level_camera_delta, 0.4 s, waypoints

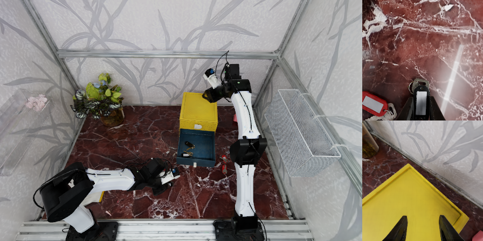R 143 618 672, -49 68 55, 77 3 64, 45. L -56 874 302, 49 86 16, 34 -2 -94, 22. Camera 898, 1 78 63, 100 -1 0

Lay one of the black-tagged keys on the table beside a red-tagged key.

R500500501500500499501 L508504506503499496494
